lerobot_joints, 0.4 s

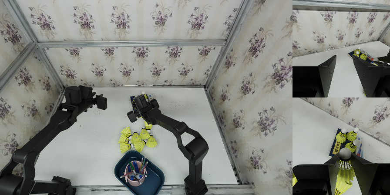R joints 35 109 75 -11 16 -2, 441 -52 122, 71 17 -68, 42 -88 22, 20. L joints -14 80 62 -6 6 0, 429 181 267, 86 -32 -40, -33 -94 4, 41. Camera -113 -68 889, 64 -2 -77, -1 -100 1
{"right_j1.pos": 34.9, "right_j2.pos": 108.5, "right_j3.pos": 74.5, "right_j4.pos": -11.0, "right_j5.pos": 15.8, "right_j6.pos": -2.5, "right_grip.pos": 24, "left_j1.pos": -13.7, "left_j2.pos": 80.2, "left_j3.pos": 62.1, "left_j4.pos": -5.6, "left_j5.pos": 5.7, "left_j6.pos": 0.4, "left_grip.pos": 48}

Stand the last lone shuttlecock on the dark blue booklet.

{"right_j1.pos": 35.1, "right_j2.pos": 109.8, "right_j3.pos": 72.6, "right_j4.pos": -5.5, "right_j5.pos": 15.5, "right_j6.pos": 2.3, "right_grip.pos": 11, "left_j1.pos": -13.7, "left_j2.pos": 80.2, "left_j3.pos": 62.1, "left_j4.pos": -5.6, "left_j5.pos": 5.7, "left_j6.pos": 0.4, "left_grip.pos": 49}
